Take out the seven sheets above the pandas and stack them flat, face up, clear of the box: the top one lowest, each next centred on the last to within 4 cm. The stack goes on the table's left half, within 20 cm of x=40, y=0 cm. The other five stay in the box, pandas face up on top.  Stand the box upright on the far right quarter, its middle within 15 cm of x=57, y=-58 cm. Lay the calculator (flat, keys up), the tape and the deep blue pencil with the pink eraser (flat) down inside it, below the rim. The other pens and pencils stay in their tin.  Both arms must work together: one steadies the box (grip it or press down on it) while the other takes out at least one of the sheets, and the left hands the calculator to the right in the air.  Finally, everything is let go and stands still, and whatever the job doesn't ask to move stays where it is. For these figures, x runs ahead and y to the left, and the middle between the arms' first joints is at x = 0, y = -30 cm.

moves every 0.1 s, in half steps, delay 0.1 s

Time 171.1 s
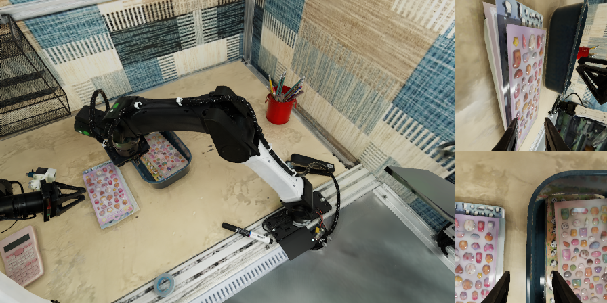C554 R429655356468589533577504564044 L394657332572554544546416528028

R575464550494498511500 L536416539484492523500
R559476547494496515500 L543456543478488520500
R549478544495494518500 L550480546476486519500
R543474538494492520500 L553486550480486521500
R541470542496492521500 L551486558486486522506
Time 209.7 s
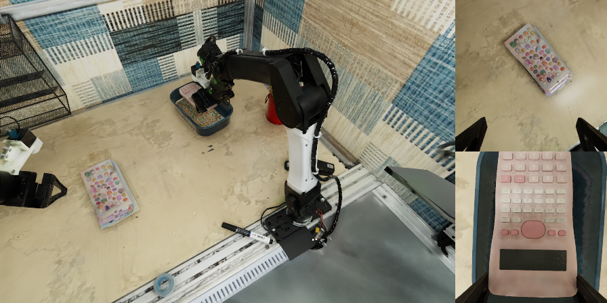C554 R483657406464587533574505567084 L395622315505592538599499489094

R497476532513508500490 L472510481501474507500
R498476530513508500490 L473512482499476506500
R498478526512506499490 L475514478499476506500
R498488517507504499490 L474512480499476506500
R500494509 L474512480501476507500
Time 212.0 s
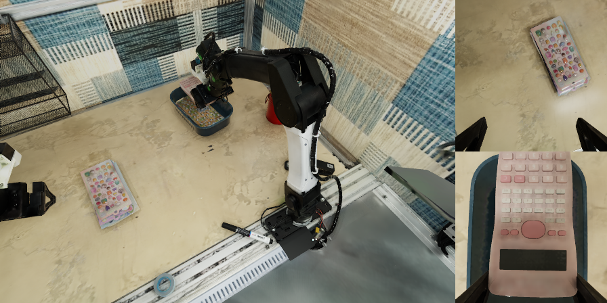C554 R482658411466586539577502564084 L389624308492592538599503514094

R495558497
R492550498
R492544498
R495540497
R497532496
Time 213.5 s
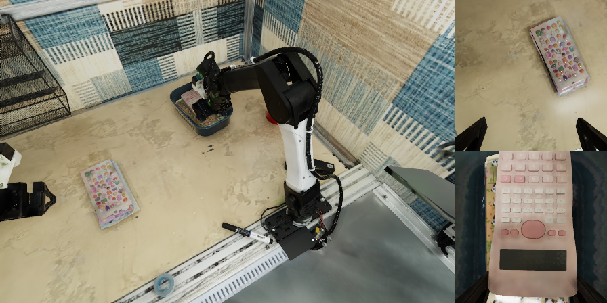C554 R481670411465585539576502565084 L389624308492592538599503514094

R503518490
R503514490
R501508494
R502508492
R505508491
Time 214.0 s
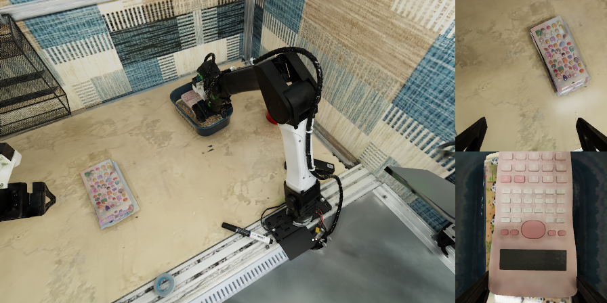C554 R481671411464585540576502564084 L389624308492592538599503514094

R505508491
R505508491
R505508491497498496514
R505506491497500496510
R505506491497498496509
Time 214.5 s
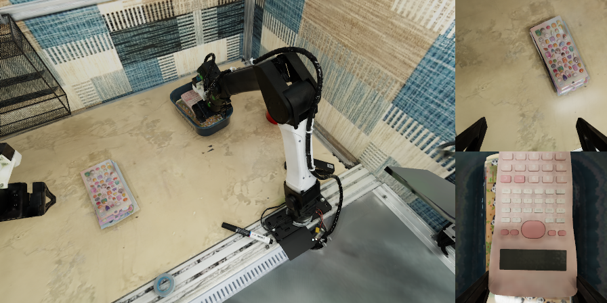C554 R481672410465585540576502565092 L389624308492592538599502514094

R504500497
R506498501
R506498501
R506498501
R506498501
R499454506
R494408512
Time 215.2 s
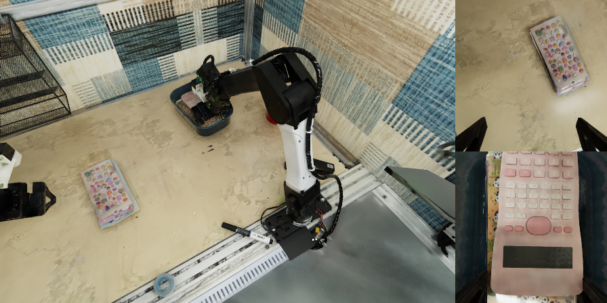C554 R481672409465586538576502565092 L389624308492592538599502514094

R485366519
R478336529506500505500
R466374496504494502500
R457420462498486499500
R446462434494480495500
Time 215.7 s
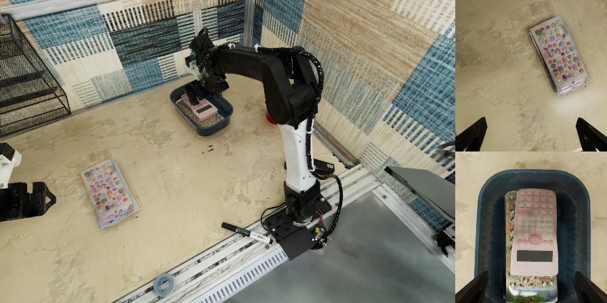C554 R477652413465586538576501566092 L389624308493592538599502514094

R454478445495484497500
R449472451498484499500
R446470456502484501500
R436466449501482503500
R446472461503484504500
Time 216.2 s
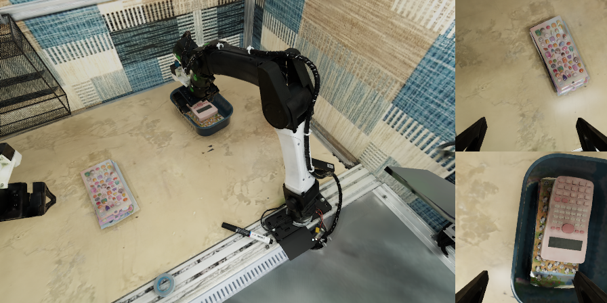C554 R468650399466590528566501575092 L389624308493592538599502514094

R448476457501484503500
R450478454500484500500
R442476443500482500500
R447480454499484502500
R452488450498484499500
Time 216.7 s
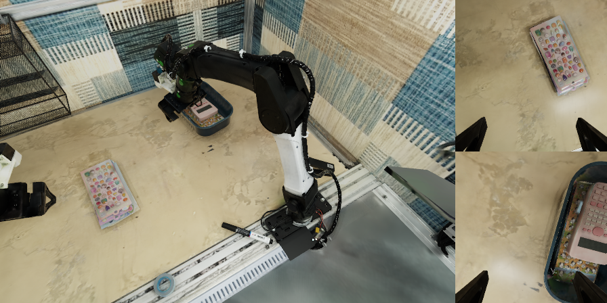C554 R459647387464591522556502583092 L389624308493592538599502514094

R455492447496484498500
R450490436496482498500
R454490449500484500500
R456490446500484500500
R460492443498484499500
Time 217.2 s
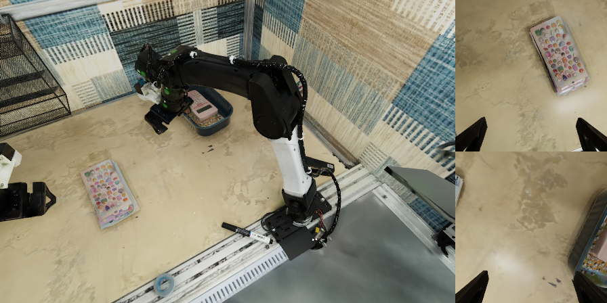C554 R454646375465593516546502589092 L389624308493592538599502514094

R455492431497482496500
R460492447498484499500
R462494442498484499495
R469496439498484499495
R464496427499482497500
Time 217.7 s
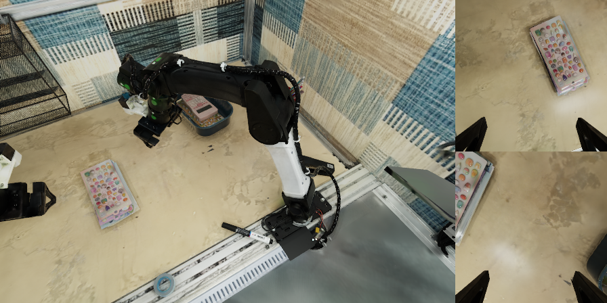C554 R450645363468594510537502593089 L389624308493592538599502514094

R465494441500484500500
R466496440498484499500
R471500438499484497500
R470500423497482496500
R473500439498486499500
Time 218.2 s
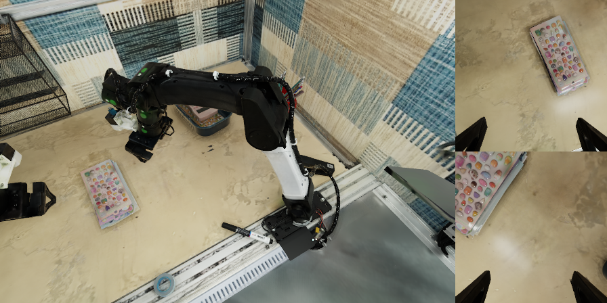C554 R446646349471596505524502597088 L389624308493592538599502514094

R478502434498484499500
R480502433498484499500
R481506420499482497500
R481504436499486497500
R485508434499484497500
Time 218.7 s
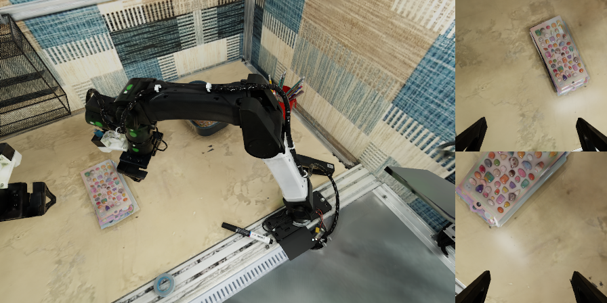C554 R444646334474596500510503599088 L389624308493592538599502514094

R487510434499486497500
R487510421497482496500
R487510434499486497500
R492514433497486496500
R495514432499486497500
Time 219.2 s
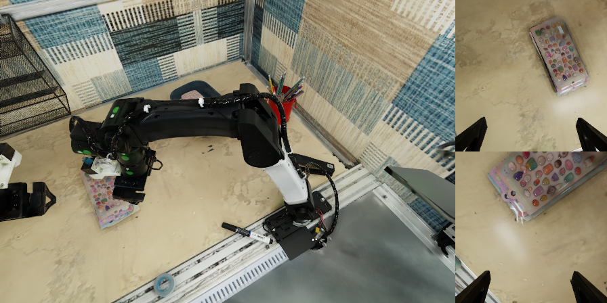C554 R445648322478597497499502600088 L389624308493592538599502514094

R497516419500482496500
R498514434500486496500
R504522432499486493500
R507524434499486493500
R511526422499482493500
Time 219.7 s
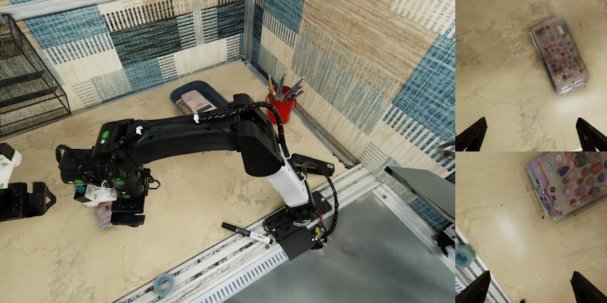C554 R446650308482598495487503599088 L389624308493592538599502514094

R508524437500486496500
R515530436499486493495
R518534435500486491495
R522536423500482491500
R515530436501486494500
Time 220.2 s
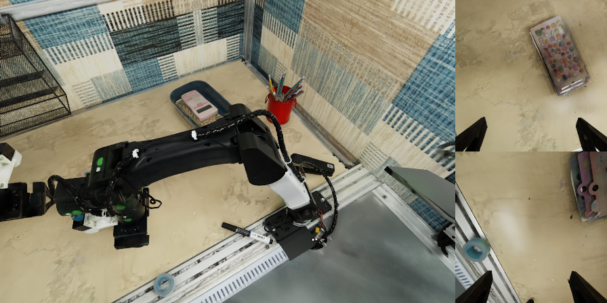C554 R450653295487599493474503597083 L389624308493592538599502514094

R520532436502484492500
R523532438502484492500
R528536433502484492500
R524534440502486492500
R521530450501488494500
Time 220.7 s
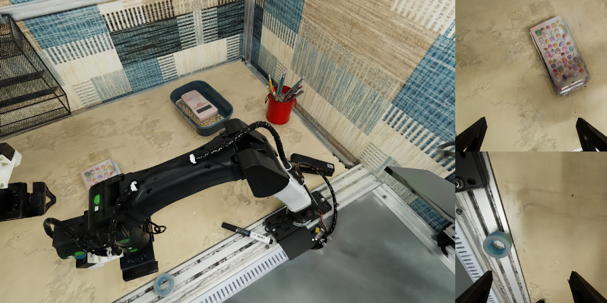C554 R456657282492599493462503592083 L389624308493592538599502514094

R516528461502492496500
R517526464502492496500
R513524462501492498500
R509520466501494498500
R507520474501496498500
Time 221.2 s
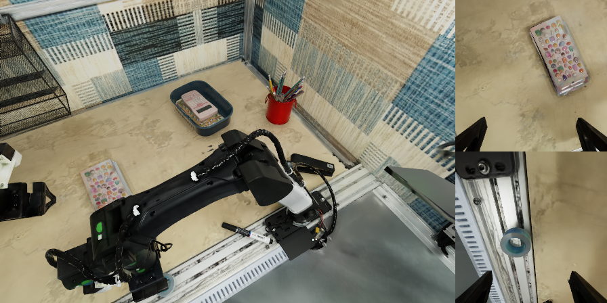C554 R460659276495600494455503589083 L389624308493592538599502514094

R504522479
R504520479501498498500
R505520478501496498500
R506520476
R503518481
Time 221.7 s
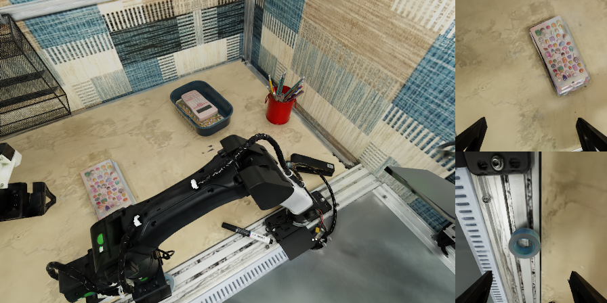C554 R462661273497600494453504588083 L389624308493592538599502514094

R500516487
R497516492
R497514494
R497514494
R497512494
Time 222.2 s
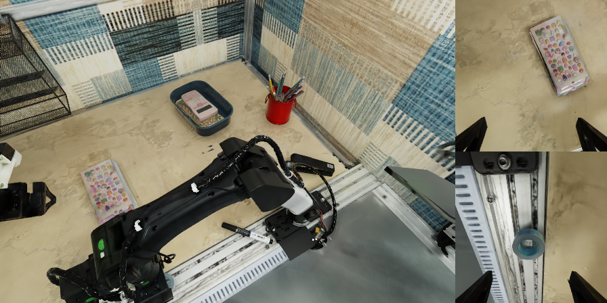C554 R462661272497600494452504588083 L389624308493592538599502514094

R498508495
R499504497
hold
hold
hold
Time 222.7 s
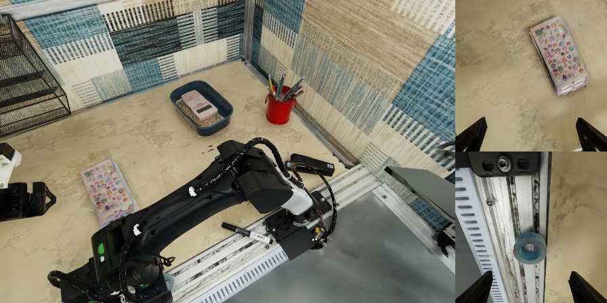C554 R462663271497600494453504588083 L389624308493592538599502514094

R504520500
R506538501
R507548499
R499530497
R492522494497498505500
R492520494
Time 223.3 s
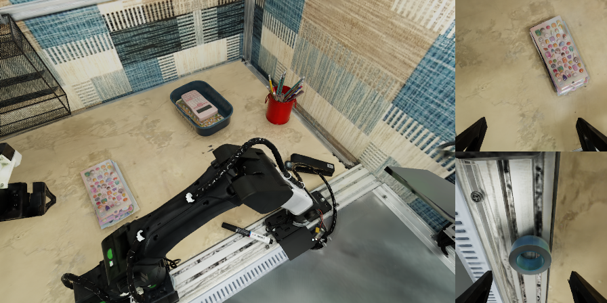C554 R464670272498600495453504588083 L389624308493592538599502514094

R497524496
R499522497
R497520496
R497518496
R497518496
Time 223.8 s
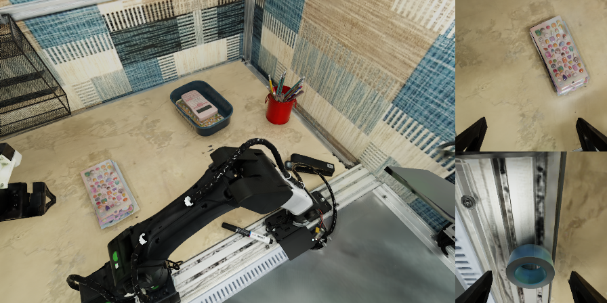C554 R464674272498600495453504588083 L389624308493592538599502514094

R499518497
R499512497
R499508497
hold
hold
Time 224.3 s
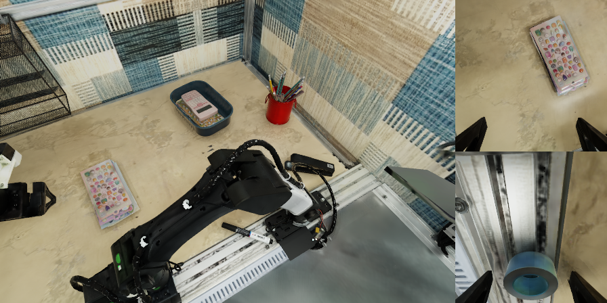C554 R464676272497600494453504588083 L389624308493592538599502514094

hold
hold
hold
R500500500500498500460
R500500500500498500460
R500500500500498500460
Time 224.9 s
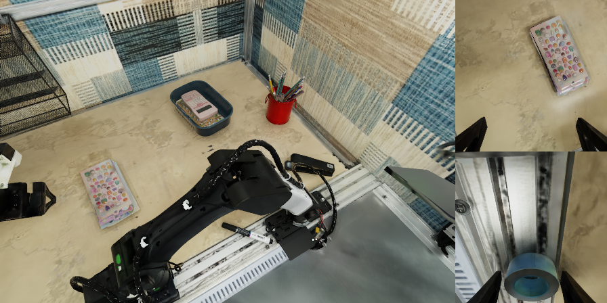C554 R464676272497600494453503588050 L389624308493592538599502514094

R500500500500498500460
R500500500500498500460
R500500500500498500460
hold
hold
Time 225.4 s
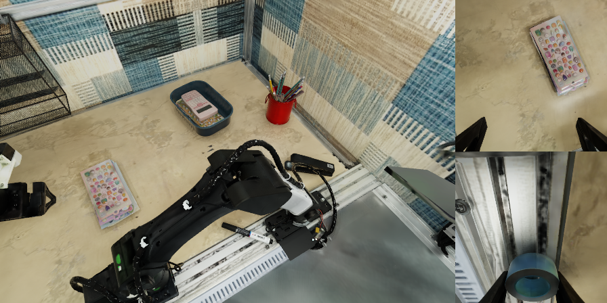C554 R464676272497600494452503588050 L389624308493592538599502514094

hold
hold
R500464500
R500430500
R500396500
R496372498
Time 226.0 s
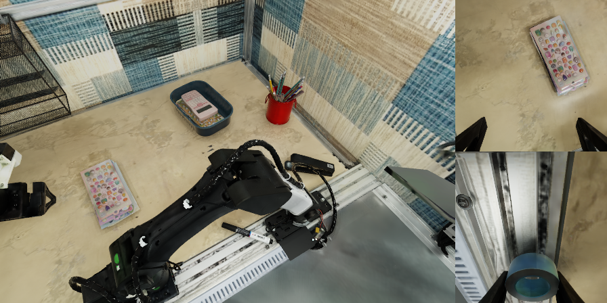C554 R464672272498600495452504588050 L389624308493592538599502514094

R491388527499508502490
R484410557500518500490
R477430583500524500490
R479446570499522502490
R477448569498522504490
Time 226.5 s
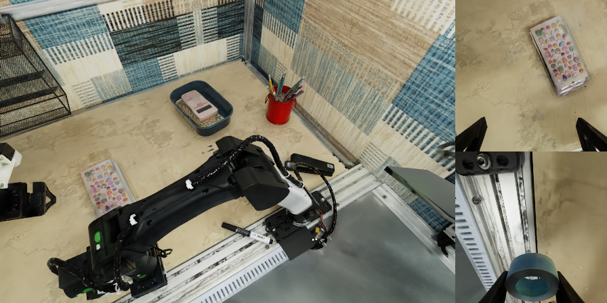C554 R459661280499600496460503592050 L389624308493592538599502514094

R479446566498520504490
R471440573497522505490
R477446558496518507490
R482454565497520505490
R486458570499522502490
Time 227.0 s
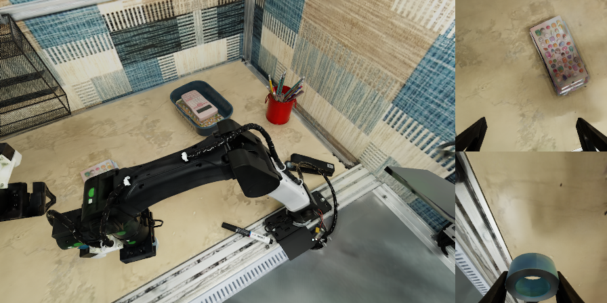C554 R455657291497600496471503596050 L389624308493592538599502514094

R483452577498524504490
R483456559497518505490
R490464567498520504490
R494468571498520499490
R492464579499524502490
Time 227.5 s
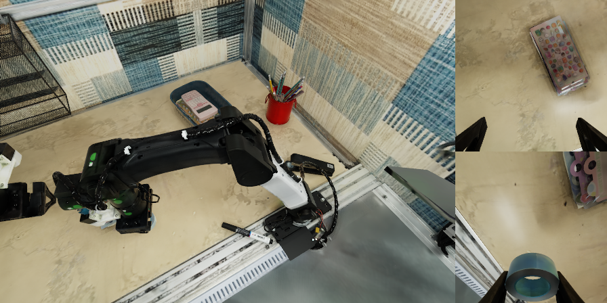C554 R452653305497600497484503599050 L389624308493592538599502514094

R492466559498518504490
R497474566497520501490
R501476572498520499490
R498472582497524501490
R500476561497518501490
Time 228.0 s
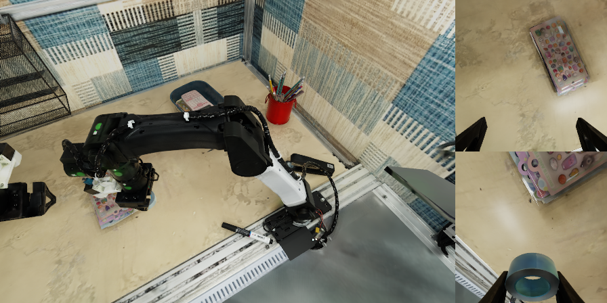C554 R450650319495600497498503600050 L389624308493592538599502514094

R504478565497520501490
R509480570498520499490
R507478578497522501490
R507480560497518501490
R511482566497520501490
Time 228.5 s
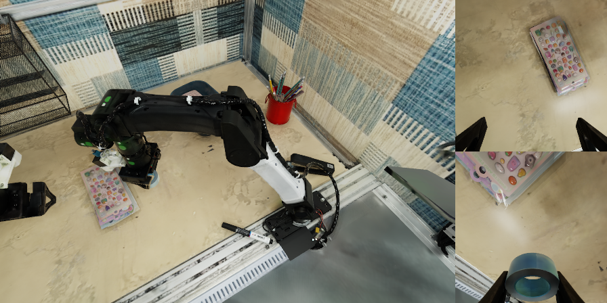C554 R450648334495600498512502599050 L389624308493592538599502514094

R516484569497520501490
R516482578499524502490
R512484558499518502490
R516484565499520502490
R520486569499522502490
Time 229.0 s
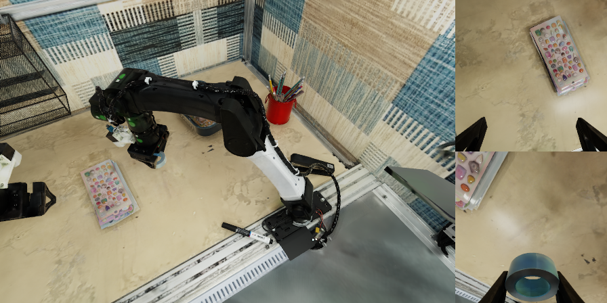C554 R453648347495600499525502597050 L389624308493592538599502514094

R525486578499524502490
R519486559499518502490
R523488564498520504490
R528490567498522504490
R532492573498524504490
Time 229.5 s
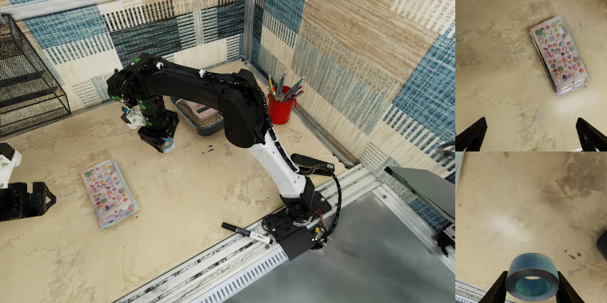C554 R457648359495600499537502593050 L389624308493592538599502514094

R525492556498518504490
R528494559499520502490
R530498563499520502490
R536500570498522504490
R528496555500518504490
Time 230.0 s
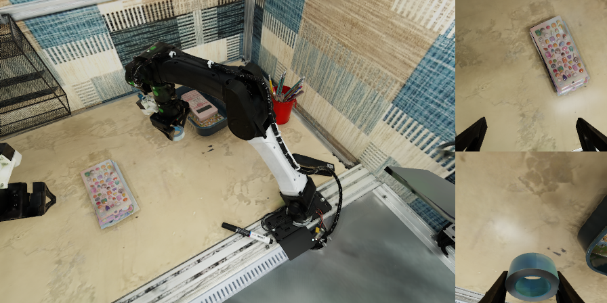C554 R464649371496600499549503587050 L389624308493592538599502514094

R532496560502520505490
R534498560502520505490
R543502565500522504490
R532500551500518504490
R542504553501520503490
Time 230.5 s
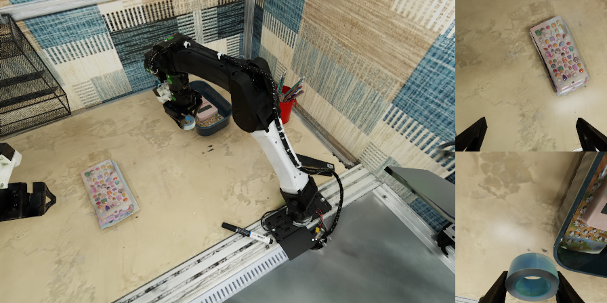C554 R470650382495600501559502581050 L389624308493592538599502514094

R545508553499520502490
R548510554499522502490
R537504546500518504490
R537506542500516504490
R532506535499514502490
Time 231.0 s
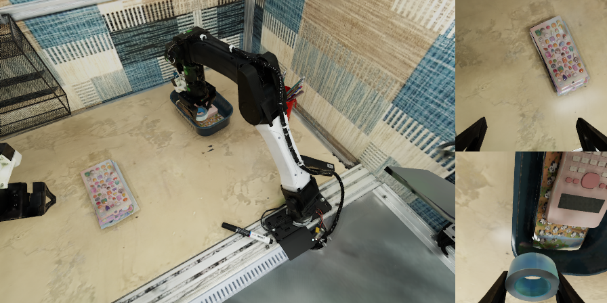C554 R480652394495600502570502571050 L389624308493592538599502514094

R525504529499512502490
R523502525500510504490
R519500524500510504490
R518498521500508504490
R517496520500508504490
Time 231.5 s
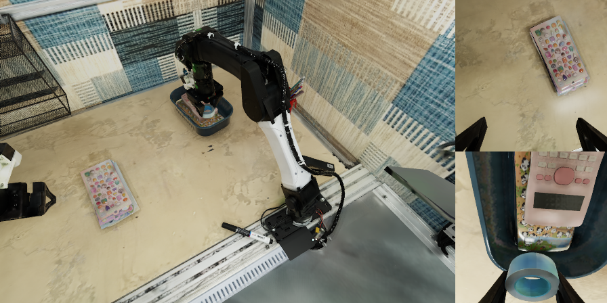C554 R484654397496600501574502567050 L389624308493592538599502514094

R514496516500508504490
R512498515500508504490
R512498515500508504490
R510498512501506503490
R508498506
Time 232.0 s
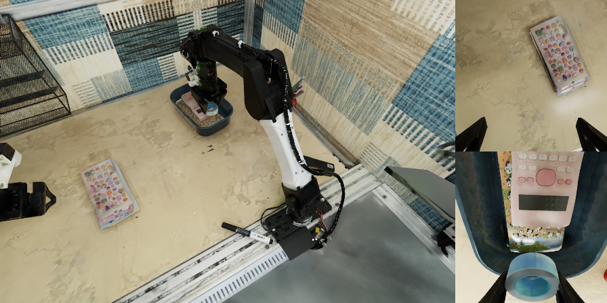C554 R486654400495600502576502565050 L389624308493592538599502514094

R504498505
R504496505
R503494504
R503494504
R503494504
R503494504
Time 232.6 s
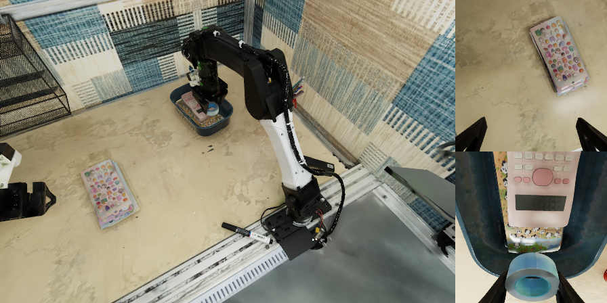C554 R487655400495600502576502565050 L389624308493592538599502514094

R501494503
R498494499
R496494498
R498494499
R498496499
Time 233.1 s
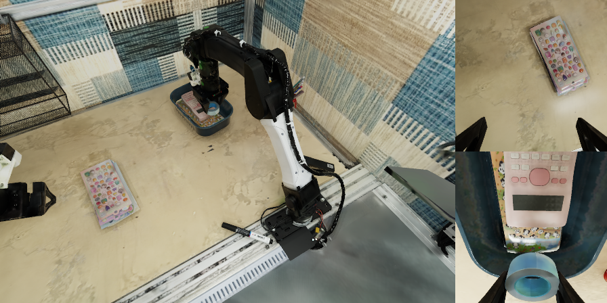C554 R487654401495600502577503564050 L389624308493592538599502514094

R500496500
R498496499
R500496500
R500496500
R500496500
R500496500
R500496500
R500496500
R500496500
R500496500
R502496501
R500496500
R500522500
R501544503500502500490
R501546503
R498548508
R494544511
R496546507
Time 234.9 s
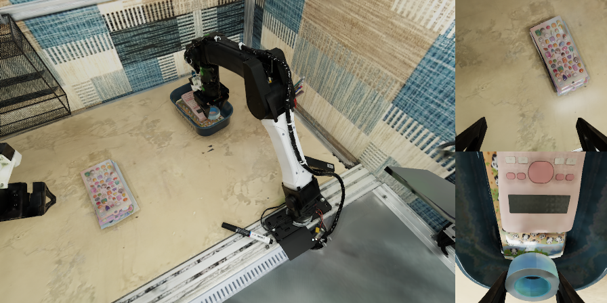C554 R488661400495600501577503564050 L389624308493592538599502514094

R496542507
R496534507
R499530506
R500532504
R501528503
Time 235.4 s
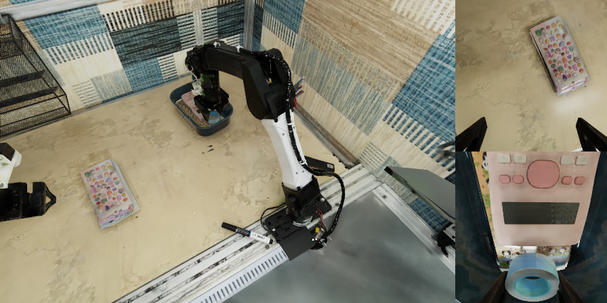C554 R487666400494600502577503564050 L389624308493592538599502514094

R501528503
R501530503
R502530501
R503526499
R502522501
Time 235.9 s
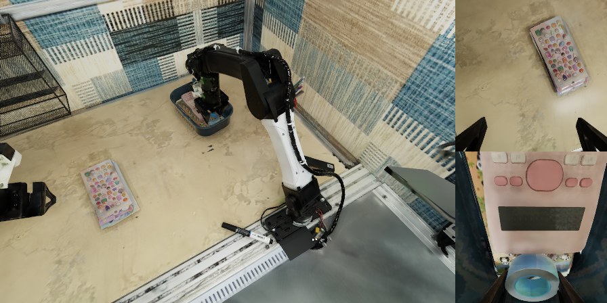C554 R487668401493600503577503564050 L389624308493592538599502514094

R503522499
R503520499
R503520499
R504520497
R504518497
R504518497
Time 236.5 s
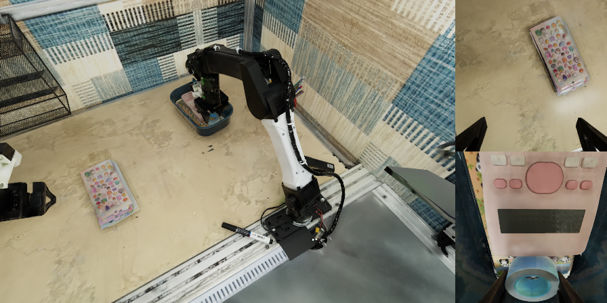C554 R487668401493600503577503564050 L389624308493592538599502514094

R503514499
R501510498
hold
hold
hold
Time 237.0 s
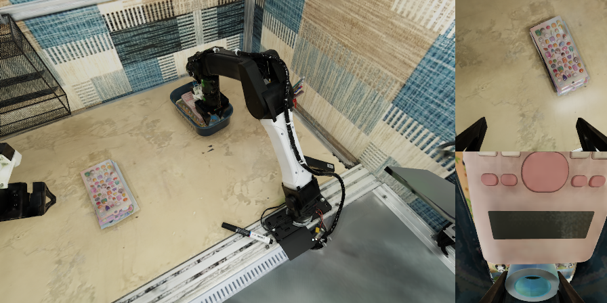C554 R487670401494600502577503563050 L389624308493592538599502514094

hold
R500498500500502500516
R500498500500502500516
R500498500500502500515
hold
hold
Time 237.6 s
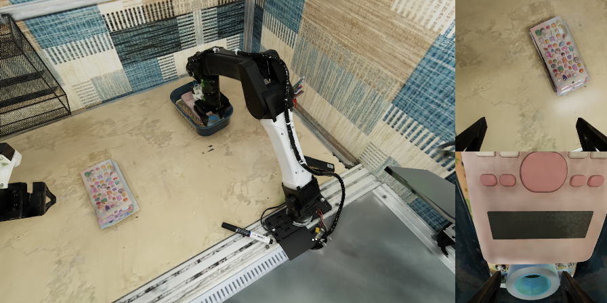C554 R487670401494600502578503563065 L389624308493592538599502514094

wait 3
R499458502
R497418505
R494382508
R495368504
R539386507498486499500
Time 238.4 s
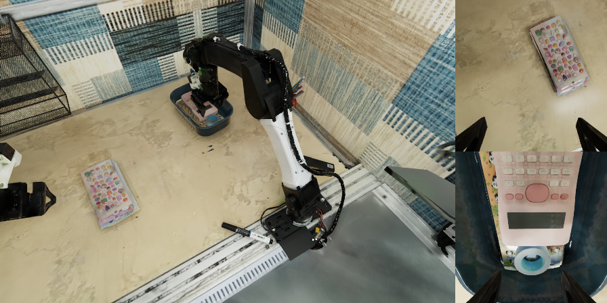C554 R484654405491599507578503563065 L389624308493592538599502514094

R579408509497474496500
R613422516503462495481
R619406526513456500481
R613388525523448503473
R609380521529442504482
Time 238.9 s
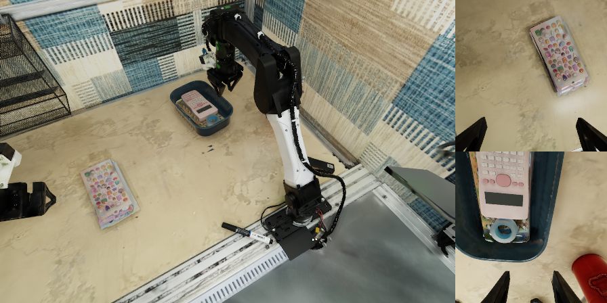C554 R503641412490599508569501572039 L389624308493592538599502514094

R599402513525442500474
R588426508521444495483
R580446503515448492491
R580458499512450490486
R583460496510450489486
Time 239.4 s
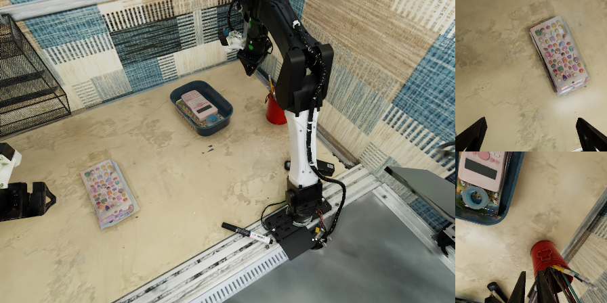C554 R522629416488598517550491586008 L389624308493592538599502514094

R582462493510452489500
R582468489508452489500
R581478483505450487500
R575482482504452488500
R575490481501452489500
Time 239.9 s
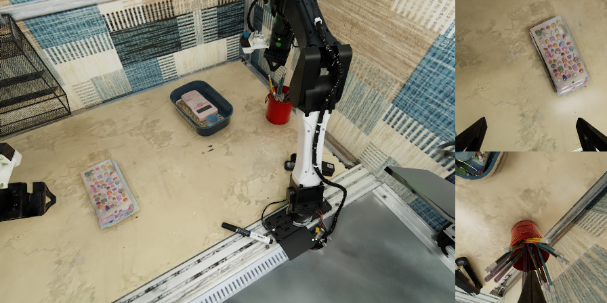C554 R542627417492599515526488596000 L389624308493592538599502514094

R574496480498452490500
R567498480498454490500
R541492485501464494500
R531490484502468496500
R528488485504470497500
